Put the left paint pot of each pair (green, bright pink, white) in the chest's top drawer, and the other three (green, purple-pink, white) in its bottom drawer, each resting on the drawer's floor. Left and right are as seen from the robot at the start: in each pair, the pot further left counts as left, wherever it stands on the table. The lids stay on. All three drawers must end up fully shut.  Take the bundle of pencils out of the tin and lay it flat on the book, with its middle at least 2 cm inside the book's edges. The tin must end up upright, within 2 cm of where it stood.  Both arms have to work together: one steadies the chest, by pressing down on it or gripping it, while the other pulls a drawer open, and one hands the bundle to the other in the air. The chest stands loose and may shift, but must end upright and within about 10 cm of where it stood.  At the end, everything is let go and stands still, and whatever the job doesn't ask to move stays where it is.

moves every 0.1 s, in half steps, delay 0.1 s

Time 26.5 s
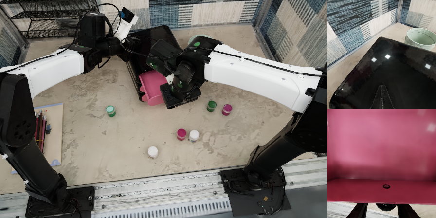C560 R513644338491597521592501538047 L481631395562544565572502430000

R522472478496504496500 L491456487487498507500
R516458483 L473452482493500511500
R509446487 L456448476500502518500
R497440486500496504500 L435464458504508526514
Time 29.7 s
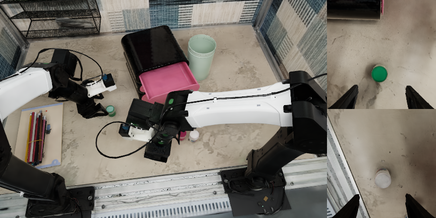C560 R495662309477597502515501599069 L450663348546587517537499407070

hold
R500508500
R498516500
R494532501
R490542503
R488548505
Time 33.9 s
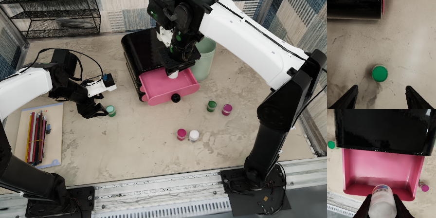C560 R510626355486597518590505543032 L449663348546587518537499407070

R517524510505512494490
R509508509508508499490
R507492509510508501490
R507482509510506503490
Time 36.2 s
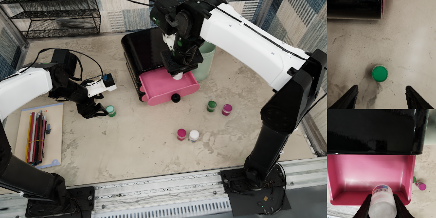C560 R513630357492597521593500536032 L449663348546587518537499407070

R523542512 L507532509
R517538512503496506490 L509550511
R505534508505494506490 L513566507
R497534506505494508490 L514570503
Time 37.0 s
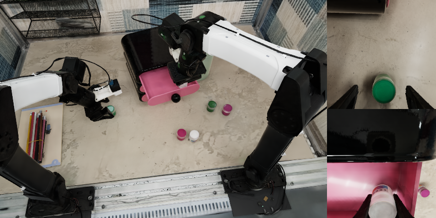C560 R518643359494598520594498535032 L452673351546587518537500407070

R494500497501496506490 L504530496
R496502496500496504490 L503524494
R499502494 L501518492496500502486
R499502494 L501518490494500501486
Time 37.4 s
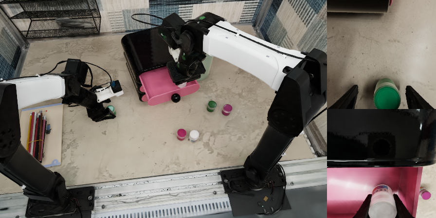C560 R517643359493597521594499535032 L453675352546587520537502407064

R499502494500496504514 L501520488494500501478
R498502496500496502511 L501520488494500501485
R500502496500498502510 L501516490494500501471
L501510494496500500479
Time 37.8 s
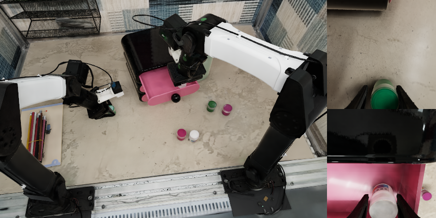C560 R517644359491597521593500536043 L453677352546587518537500407037

R500488500 L500504498498500500468
R500474502 L500504498498500500469
R500456502 L498492496498500500469
R500442502 L496480496
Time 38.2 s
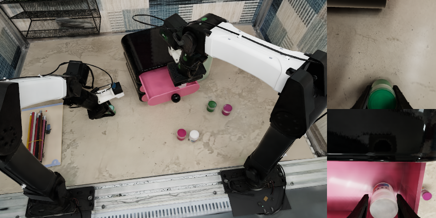C560 R517641359490597522593501537043 L453677351546587518537500407032

R503436490498496500500 L494462495
R508438479494492497500 L492444495
R513452445490476503500 L502414504
R515466415487460507500 L513388515
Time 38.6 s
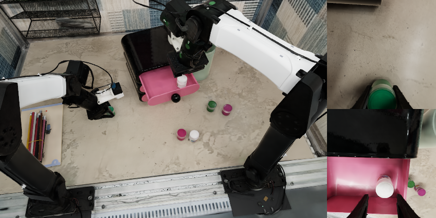C560 R517630358486596523592503540043 L453675349545588514537496407032

R518490387489444513510 L536362525504500500490
R517506377492432519510 L556352521500500504490
R506538390500424520513 L578346509494498505490
R492558411508418523508 L585350495490496505490
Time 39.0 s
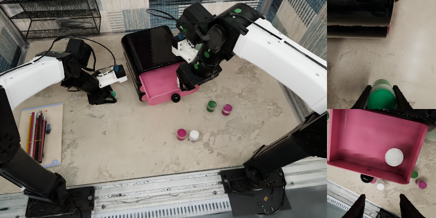C560 R522630342476596515580511560054 L460657356545588517535500406032

R484584434518414522513 L588364482486492505490
R479598446526412524509 L589378474485490507490
R476598458530416525506 L593402474488490505490
R473590466534422527500 L594416478492490503490
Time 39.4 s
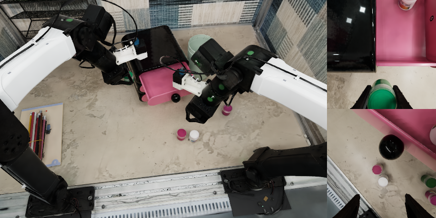C560 R526648328464593506546512588069 L480632356545588516533500406032

R468572481532436525500 L584442485496490500490
R467562489528450523500 L575462492500490498490
R464540501521466518500 L551490496500492498490
R463528505513480513500 L534504503502492498490
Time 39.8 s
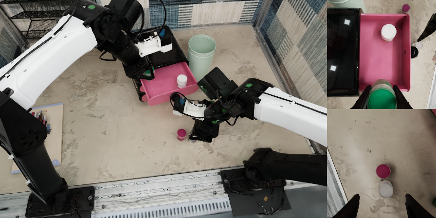C560 R526660324456590506523505597069 L494627354544588515534498406032

R467510507507488511500 L515510509506494497490
R476504504503492506500 L507512513508494497490
R484504501500494504500 L503504512508496497490
R488506497 L505482512510498495490
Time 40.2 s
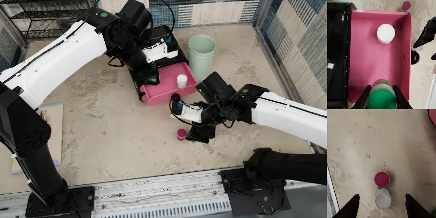C560 R523662325452587509517500599069 L496633353542590513537496407032

R491506493 L505472512511498493490
R493508493 L505472510511500493490
R495506494 L503472508511500493490
R496504496 L503474508509500493490
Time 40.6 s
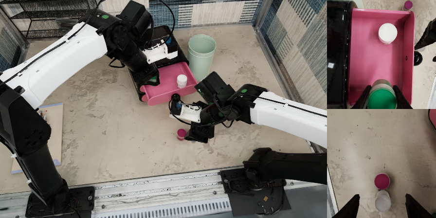C560 R522662325451587508516500599069 L496633354542589514537497407032

R498502496 L501474506508500495490
L500476504506500495490
L500478502506500497490
L500480502504500496490
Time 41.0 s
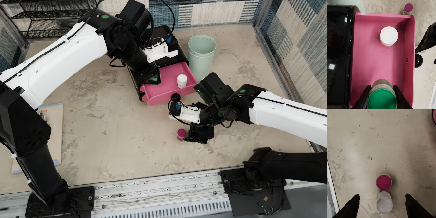C560 R521663325451587506515501599069 L497632354544589516537498407032

L500486502
L500492502
L500496502
hold
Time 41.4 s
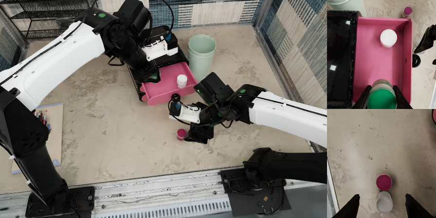C560 R521663325451587506515501599069 L497630354545588517537499407032

hold
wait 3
R498508502 L500508498
R496518502 L500516496
R490534505 L503530494
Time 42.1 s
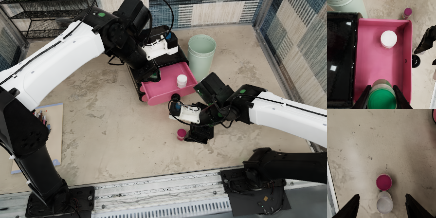C560 R521664324451587506515501599069 L497629355545588518537500407032

R483546511 L503544494
R479548514 L503552494
R479544516 L504554496
R479534516506504505500 L506548499
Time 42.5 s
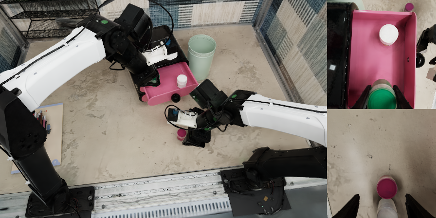C560 R520671324453588503513504599069 L496635354544588516537499407032

R481528516506504505500 L506542501
R482520517506504505500 L506532501
R484518517506506503500 L506528501
R489510515506506503500 L504520498
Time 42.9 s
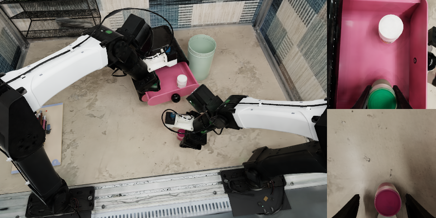C560 R518677324451587504513503599069 L497641354544588517537499407032

R493506511504504500500 L502514498
R497502512504506500486 L502510496
R499502510502504500486 L501510494
R501502510502504498478 L501512494
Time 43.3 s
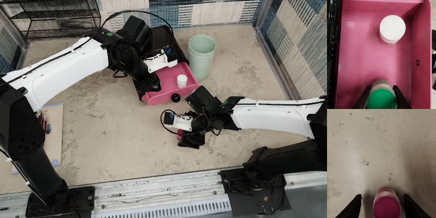C560 R517677325450587505513502599056 L497642355545587518537500407032

R501504508502504498485 L499512494
R503504508502504498471 L501512494500500502514
R501502506502504498478 L500508496500500500512
R502502504500502498467 L500504498500500500511
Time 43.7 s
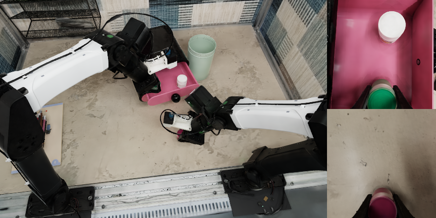C560 R517678326451587506514502599033 L497643354545588517537500407038

R502502502500502498468
R502492502500502500468 L498490500
R504482500 L498478500
R506468501 L498458500
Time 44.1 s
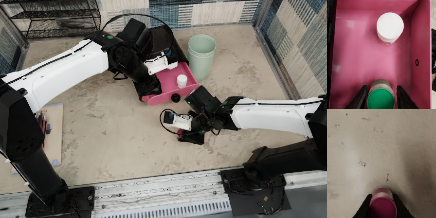C560 R517678326451587506515502599033 L497643354545587518537500407044

R508454501 L498442500
R500430500500496502490 L495430508500496498500
R494416497500494504490 L491428511498494498500
R485394493491488507490 L473440534500484496500
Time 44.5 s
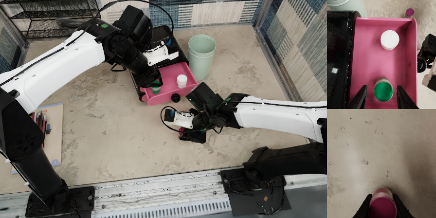C560 R517670326451587507515501599033 L498630355548585522537502407044

R479378484485484509490 L457454556501476494500
R465358491481480514490 L426486586496462496500
R456348494479478516490 L406500608496454498500
R455352510481480514490 L402516610496452500500
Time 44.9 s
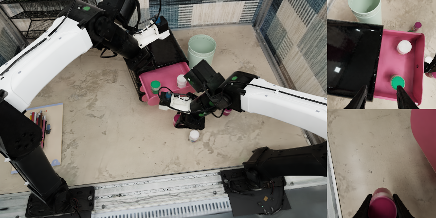C560 R511649330445583502511504599033 L489621366548581533552504415044

R458358522485484513490 L404532606494452501500
R470380540491490507490 L418540587494460501500
R482398551496494504490 L429536576496466502500
R494430568499500494490 L447528560498474502500
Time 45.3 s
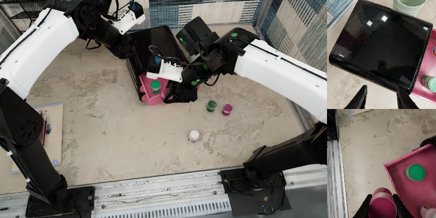C560 R503628340441580500508506599033 L475624379540582541570502428044

R503452583499504486490 L460526547498480502500
R513480585502506482490 L477524534498488502500
R521500582504508478490 L488522527498492502500
R524522552504504482490 L494522522498496504500
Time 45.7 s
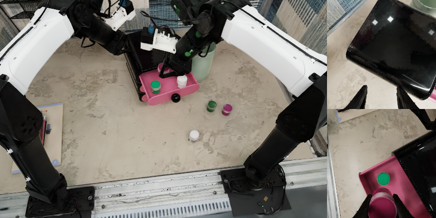C560 R501623354445583504513504599033 L471625383537582544574502433044

R519532532503500486490 L494522520496496504500
R513532511503498494490 L494522520
R508530505 L494520520
R504518502 L495518514
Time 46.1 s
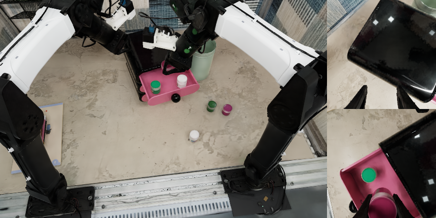C560 R504630360452588505517504599033 L471626384536582544575502434044

R500498504504496502490 L493510507
R500486504506496505490 L496502502
R500486504506496505490
R500486502506496505490
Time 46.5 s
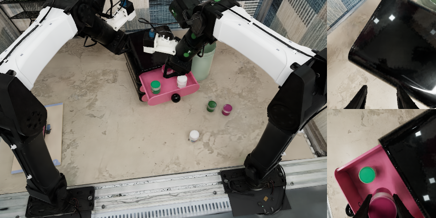C560 R504631360452588505516504599033 L470628386535583543576502435044

R500486502504496502490
R502486500
R500486500
R500488498
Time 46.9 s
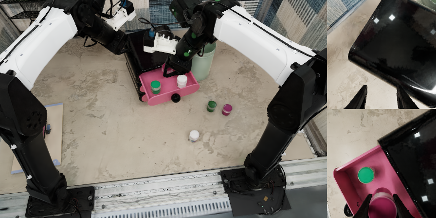C560 R504630361452587506515502599033 L470628385535583543576502435044

R500492496
R500496496
R500496496
R498496496
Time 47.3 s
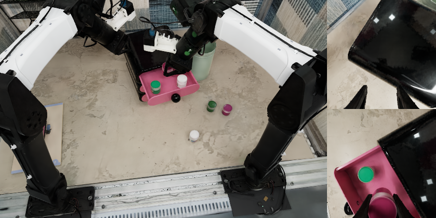C560 R504630360452588506515502599033 L470628385535583543576502435044

R498496498
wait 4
R498506500
R500514500
R500528500
R500542498
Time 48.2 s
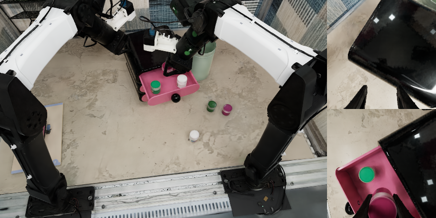C560 R504630360452587505515502599033 L470628385535583543576502435044

R500552500
R498552502
R495544506
R495536506506500505490
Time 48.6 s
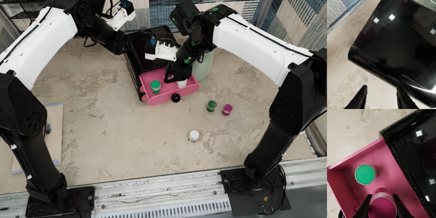C560 R505638359453588503515504599033 L470628385535583543576502435044

R495528508506502505490
R495524506
R495516506
R498510504
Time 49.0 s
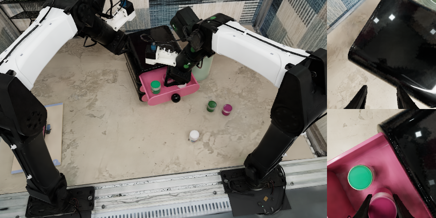C560 R505642359452587505514503599033 L470628385535583543576502435044

R500508502
R500508500
R502508498
R502510498
